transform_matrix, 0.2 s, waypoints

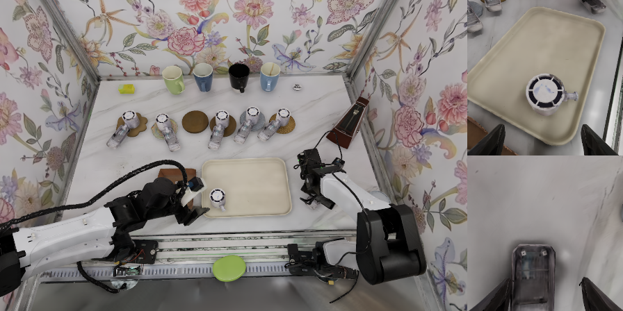R 223 -325 31, 23 -41 -88, -62 -76 19, 69. L 156 80 81, 42 -68 -60, -85 -52 0, 71. Camera -137 -41 878, 50 3 -87, 7 -100 0
right matrix: 0.753 -0.616 0.230 0.223 -0.502 -0.764 -0.405 -0.325 0.426 0.190 -0.885 0.031; gripper: 0.069
left matrix: 0.315 -0.852 0.418 0.156 -0.508 -0.524 -0.684 0.080 0.802 0.003 -0.597 0.081; gripper: 0.071

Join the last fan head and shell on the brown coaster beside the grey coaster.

right matrix: 0.583 -0.665 0.466 0.241 -0.439 -0.741 -0.508 -0.322 0.683 0.091 -0.724 0.045; gripper: 0.070
left matrix: 0.315 -0.852 0.418 0.156 -0.507 -0.524 -0.685 0.080 0.802 0.003 -0.597 0.081; gripper: 0.072
